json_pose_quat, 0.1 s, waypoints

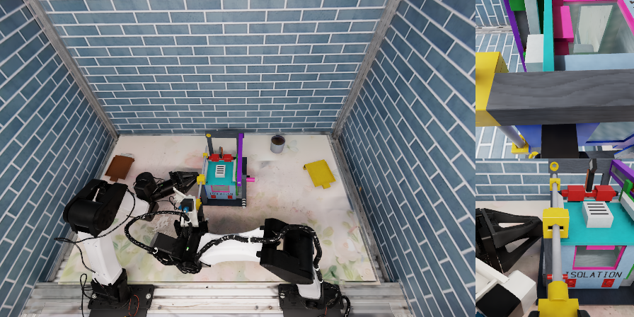R 234 63 171, 97 -3 -26, -3 -100 2, 26. L 391 93 128, 47 -88 -2, 0 3 -100, 22. Camera -120 -86 875, 63 1 -78, 0 -100 -2
{"right": {"position": [0.234, 0.063, 0.171], "rotation": [0.015, 0.792, -0.005, 0.610], "gripper": 0.026}, "left": {"position": [0.391, 0.093, 0.128], "rotation": [0.173, -0.171, 0.695, -0.677], "gripper": 0.022}}

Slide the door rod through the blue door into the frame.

{"right": {"position": [0.260, 0.063, 0.171], "rotation": [0.015, 0.794, -0.005, 0.607], "gripper": 0.023}, "left": {"position": [0.392, 0.093, 0.128], "rotation": [0.173, -0.173, 0.696, -0.675], "gripper": 0.000}}
